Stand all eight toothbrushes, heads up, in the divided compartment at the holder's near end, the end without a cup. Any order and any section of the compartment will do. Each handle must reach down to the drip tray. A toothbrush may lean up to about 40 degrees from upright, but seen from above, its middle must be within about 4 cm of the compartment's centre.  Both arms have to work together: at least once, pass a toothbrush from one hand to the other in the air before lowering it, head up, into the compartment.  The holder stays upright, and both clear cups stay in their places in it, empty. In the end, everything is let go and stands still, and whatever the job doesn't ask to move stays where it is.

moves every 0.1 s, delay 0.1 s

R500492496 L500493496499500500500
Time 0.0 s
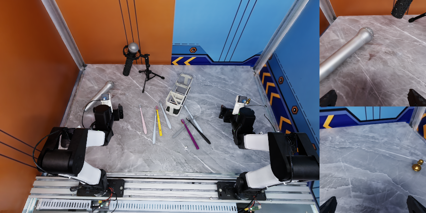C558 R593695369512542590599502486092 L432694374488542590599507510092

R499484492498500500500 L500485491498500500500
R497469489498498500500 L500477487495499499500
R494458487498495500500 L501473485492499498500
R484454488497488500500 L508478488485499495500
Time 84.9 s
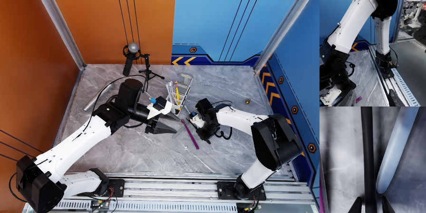C558 R556713335499600500579501561026 L514635315594520473473499404042

R501502498500500500475
R500502497499500500487
R500502497499500500487
R500502497499500500487
R500502498
R500502498
R500502498
R500502497
R500502498
R500502498
R500502498
R500502497
R500502498
R500502498
R500502498
R500502498
R500502498
R499492498501500502490
R499481498503500503490
R495464499508499508490
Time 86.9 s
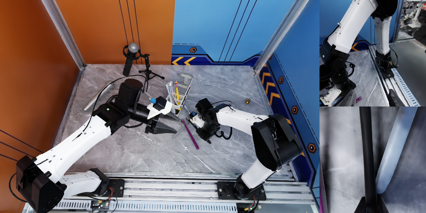C558 R556713334499600500579501562014 L514635315594520473473499404042

R490448504513499512490
R482437505520498520490
R477437501523497525490
R472446491525494529490
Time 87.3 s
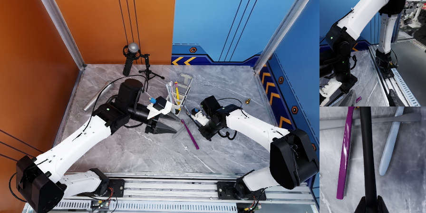C558 R554700334487598513578502563014 L514635315594520473473499404042

R466452487526492533490
R460456486527490536490
R455454486528487538490
R453451488529486539490
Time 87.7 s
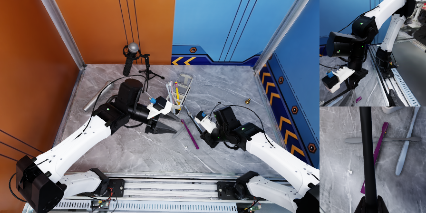C558 R546690325455582534570509571014 L514635315594520473473499404042

R453447489529484540490
R454445489529483539490
R455443488529482539490
R458440486529481538490
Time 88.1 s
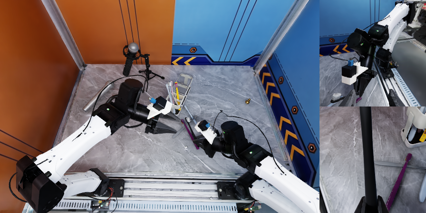C558 R535684319426555540554511583014 L514635315594520473473499404042

R461437485529481538490
R467440485527482534490
R471445485524484530490
R478452489519488524490
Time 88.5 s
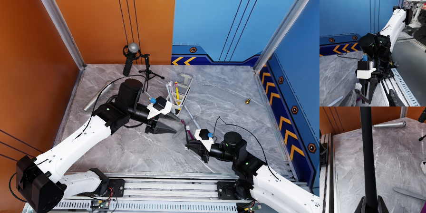C558 R527679314411529534538508592014 L514635315594520473473499404042

R483460493515491519490
R490463497512495515490
R493465499511497512490
R495468500509499510490
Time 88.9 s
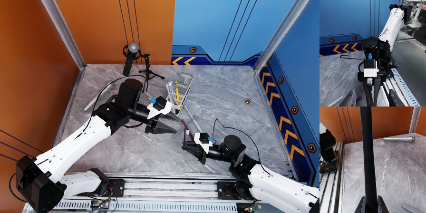C558 R522676312406517528529505596014 L514635315594520473473499404042

R496473500507499508490
R497476501506500507490
R497477501506500507490
R497480501505500506490
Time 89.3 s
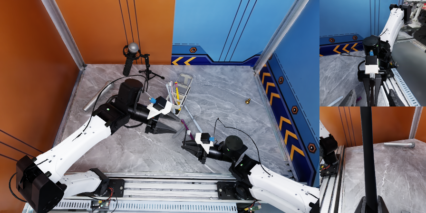C558 R522673311405513527528502596014 L514635315594520473473499404042

R498485502504500504490
R499490502502501502490
R499493502
R499494502
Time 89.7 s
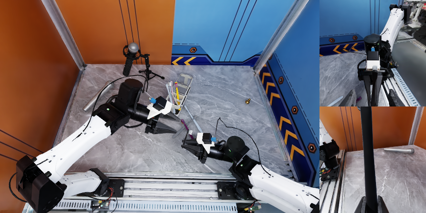C558 R521670311404508527527500596014 L514635315594520473473499404042

R500499502
R500502502
R501504502
R501504501
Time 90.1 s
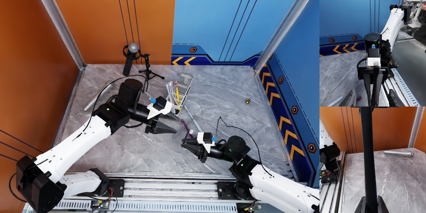C558 R521668311404507527527499596014 L514635315594520473473499404042

R501503501
R500502501
hold
hold
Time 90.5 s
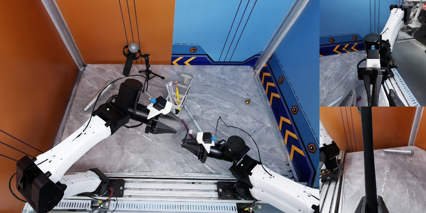C558 R521669311404508527528500596014 L514635315594520473473499404042

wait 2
L503500500
L507499501499499499500
L513502498498499499500
L519505496497499500500
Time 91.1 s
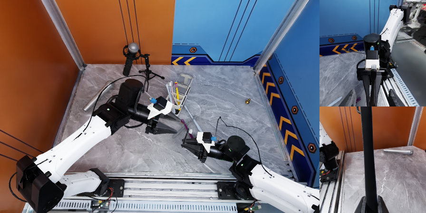C558 R521669311404508528528500596014 L515634314594520472472499404042

L522510496497499501500
L522514497497498501500
L520514499498497501500
L518512499499497501500
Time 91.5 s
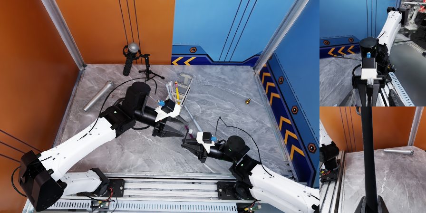C558 R521669311404508528528500596014 L521636310593519470470496405042

L515510501
L511509502
L507509503499497501482
L504508503499498501482
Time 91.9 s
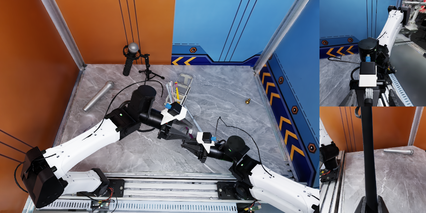C558 R521669311404508528528500596014 L524636309594519470471496405039

L503509503499498501489
L502509503
L502508502
L502508502
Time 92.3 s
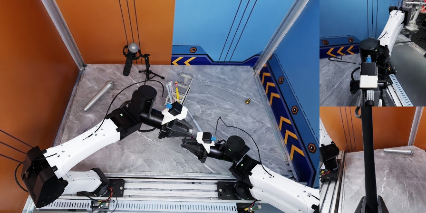C558 R521669311404508528528500596014 L525636310594519471471496404024

L501507502500499501476
L501505501500499500476
L500502501500500500491
L500502500500500500492
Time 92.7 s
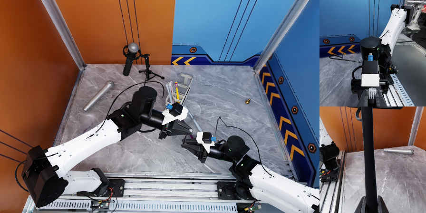C558 R521669311404508527528500596014 L525638310594519472472496404009

L500502499499500501492
L500502499499500501492
L500502500
hold
L500502499
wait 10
R501499501501500501521
R501499501501500501521
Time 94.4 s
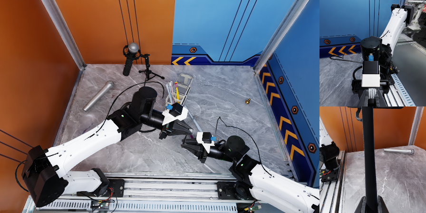C558 R521669311404509527527501596015 L525638310594519472473497404009

R500499500501500501518
R500503499 L499497502
R501504500 L499496502
R501504500 L499496501502500498492
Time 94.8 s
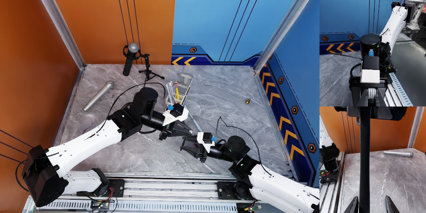C558 R521668311404507527527498596034 L525639310594521472473493404008

R501503497498499499500 L500496501502501498492
R501502495498498499500 L500496500502501498492
R506502490498496499500 L499496499
R511504486497495498500 L499496498
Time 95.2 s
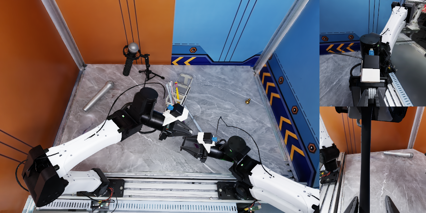C558 R521667311404506527527498596034 L525639310594521472472493404008

R521510487495495496500 L496495499
R527519488492494493500 L493494500501500499492
R533517504491499491500 L487491509501495501492
R534510515491502490500 L482488518502490502492
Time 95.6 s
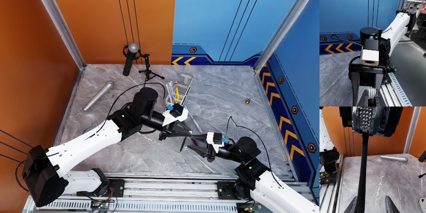C558 R530663312405503531530493595034 L524640310593521472473492404008

R529495533489504490500 L478482533503480504492
R523481544490504491500 L478477546504472506492
R517477553489504491500 L478472560505463507492
R516477556490505491500 L477472568505457508492
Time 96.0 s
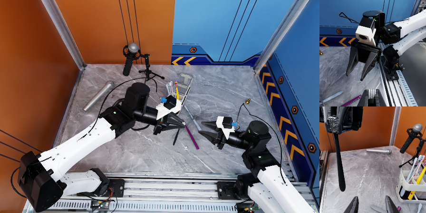C558 R540657327410513541541496591034 L519637319596526488490491401008

R515475553491505492500 L475473571504453507492
R515474551493505493500 L472473573504450506492
R513478544493504494500 L470471574504449503492
R512485538492504495500 L469470575504448501492
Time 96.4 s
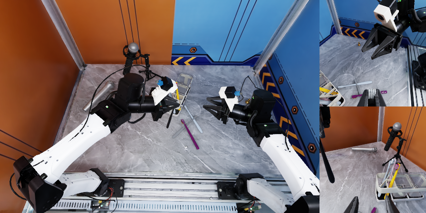C558 R545646348415521548548496587034 L514632338590534528531495405008

R509493525492503497500 L472471573504450499492
R507497516493503498500 L475473570504452498492
R503503505494501499500 L483477565505460497492
R502505501494500499500 L490478560506467496492
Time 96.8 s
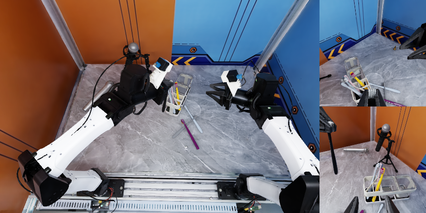C558 R548641358418525551552497585034 L509627360565536567572499430008

R501506498495500499500 L500486555506476496492
R501505498495500499500 L507490552507483496492
R501505498496500500500 L512491545507490496492
R500504498496500500500 L513491541507493496492
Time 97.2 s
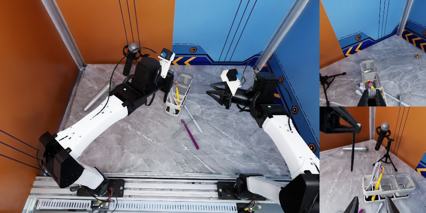C558 R549641358418526551552497585034 L511632373553538576582500442008

R500503498496500500500 L510484531507495495492
R500503498 L505480524508495495492
L500476517508495495492
L497474513508495495492
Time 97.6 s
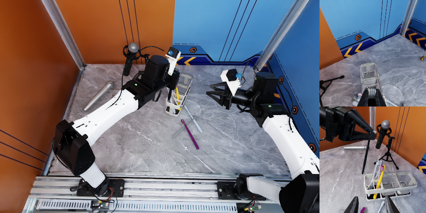C558 R549642357418528550552500585034 L516636380552538576582500443008

L496474512507496495492
L496476511507496495492
L496477510506496495492
L497479509506496496492
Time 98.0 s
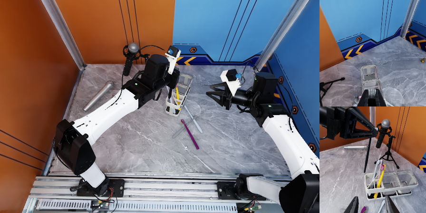C558 R549642357418528550552500585034 L516634381552536577583500444008

L497481508505496496492
L497488506504497498492
L498495504
hold
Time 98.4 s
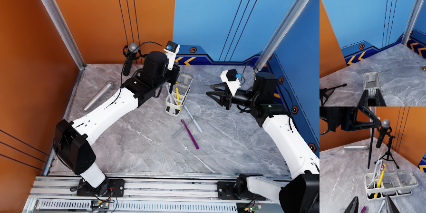C558 R549642357418528550552500585034 L515629383551530580584500446009

L500502500
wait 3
L500500500501500499492
L499499502503500497492
L498508502504500497492
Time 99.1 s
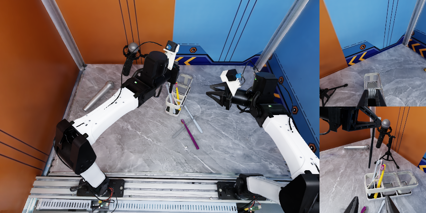C558 R549642357418528550552500585034 L515628384551529581585500447009

L497520502503499498492
L497530499
L497527497
L497524496
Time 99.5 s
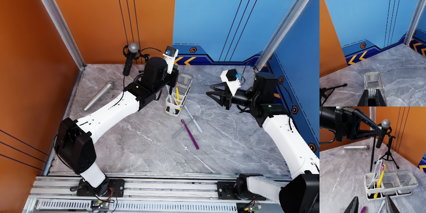C558 R549642357418528550552500585034 L515638384550529582585500448009

L497523495502500498492
L497523495503500498492
L497523495503500498492
L497527495503501498492
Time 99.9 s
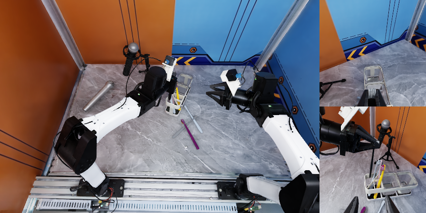C558 R549642357418528550552500585034 L514646384550529582585500448009

L498532494
L498536495500501499492
L499540496499501500492
L500539499497501501492
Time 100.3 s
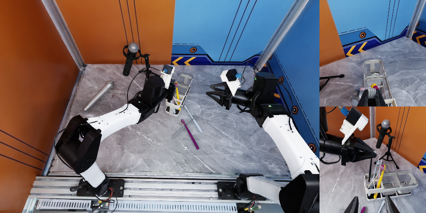C558 R549642357418528550552500585034 L513657382550528582585499448009

L500537500496501502492
L500527500496501501492
L500521499497501501492
L499515497
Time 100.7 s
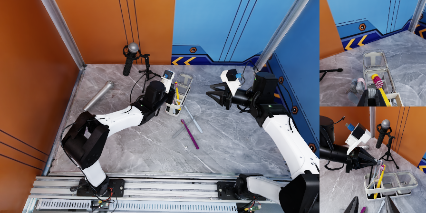C558 R549642357418528550552500585034 L513665383549531581586500448009

L499513497
L499513496
L499513496
L499513496
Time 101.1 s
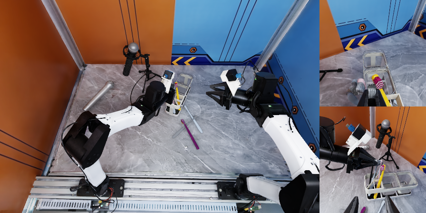C558 R549642357418528550552500585034 L513665384549530582586500448009

L499513496
L499512496
L500508497
L500503498
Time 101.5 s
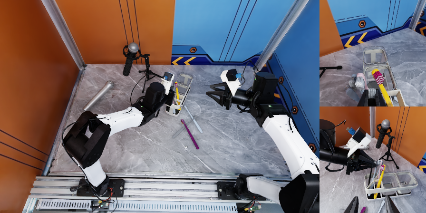C558 R549642357418528550552500585034 L513668383549533581585500448009

hold
hold
hold
R499494486502498501508 L500499500500500499520
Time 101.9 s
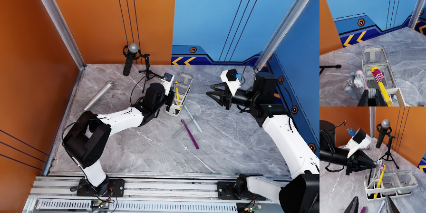C558 R549642357418528550552500585034 L513668382550533580585499448009

R497488472503496501508 L500499500500500499520
R495484448504493502505 L500499500500499500517
R493481430504490503500 L499499500
R490487414502488503500 L498493498
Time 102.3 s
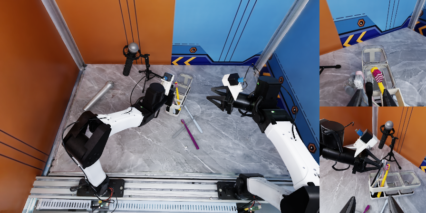C558 R548640349417526549551498586042 L513668382550532580585499448027

R489494407498487503500 L498487497
R489499406496487503500 L493478491
R488502407494486503500 L489468484499499499500
R489503417493487502500 L485470473495497498500
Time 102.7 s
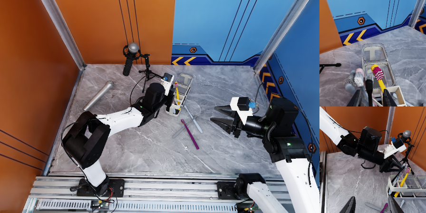C558 R545635319411520541541493591042 L512666381550534580585499448027

R489504427493488502500 L484482465489496499500
R492506447492490501500 L491506457478494499500
R495506462492493500500 L499525452469492500500
R498506482492498499500 L509536452462489500500
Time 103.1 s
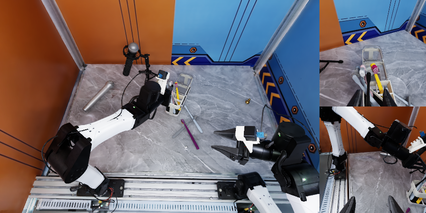C558 R541634300406518529529493596042 L509659373549538578586490451027

R500505491494500499500 L514534455459486499500
R501503495497501499500 L517530459459481499507
R502501497 L518537459457478502507
R501501497 L516545456457474508500
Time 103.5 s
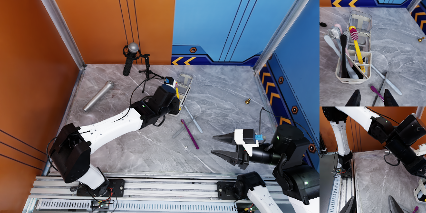C558 R541635297406520526526498596042 L517667360545563563589471466032

R501500497 L514545454459472511500
R501499497 L510541454464470515500
R501499497 L506538454467469518500
R500499498 L504535456472469521500
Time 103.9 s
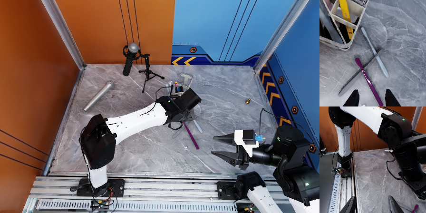C558 R541635297406520527528498596042 L529679349529586542595469498034

R500498499 L503532456476470523500
R500497499 L502528461481474523500
R500497500 L501524465485477522500
R500497500 L495517474489483518500
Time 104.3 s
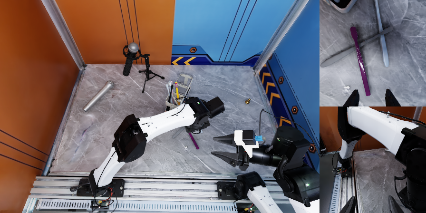C558 R541636296406521527528499596042 L540689339509596527595484526034

R500498500 L491511480492487515500
L483505483494492513500
L482502486495496511500
L480501488496498510500
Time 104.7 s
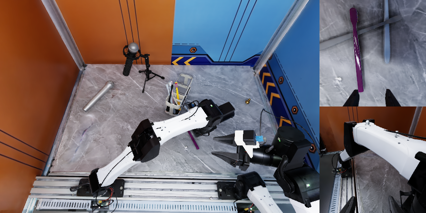C558 R541635296406521527528498596042 L544692336500598522592491538034

L483501490497499509500
L485501491497500508500
L486501491497500508500
L487501492498500507500
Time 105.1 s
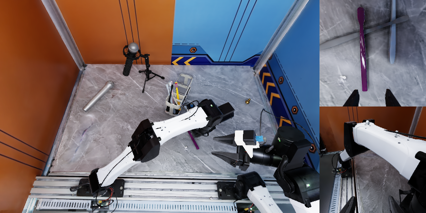C558 R541635296406521527528498596042 L542692335497598520592494540034

L490501494498500506500
L492501495499500505500
L494501497500500503500
L496501499
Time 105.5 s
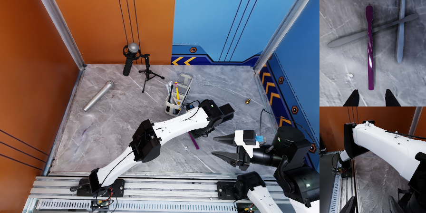C558 R541635296406521527528498596042 L540692333493598518592499540034

L498500501
L500498502
L501497502
L501497502
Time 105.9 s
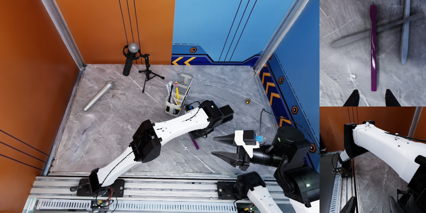C558 R541635296406521527528498596042 L539693333491598518592501540034

L501497501
L501497501
L501497501
L502495501
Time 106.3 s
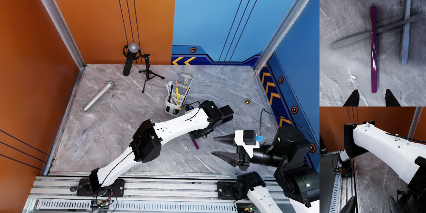C558 R541635296406521527528498596042 L539694333490598519592501540034

L501495501
L501495501
L501495500
L501495500
L500497500
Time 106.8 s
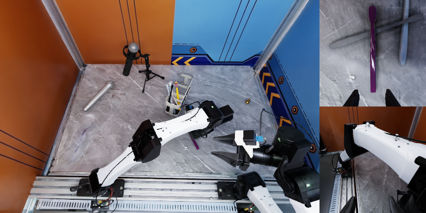C558 R541635296406520527527498596042 L539693333491598519592500540034

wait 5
L505506499496501497500
L510512498492502493500
L509526499487501491500
L505539501483501491500
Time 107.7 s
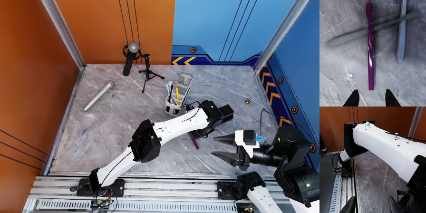C558 R541635296406520527527498596042 L540694332494598517592499540034

L501544504485500493500
L502543504488500494500
L505535500492501495500
L507529497495502496500
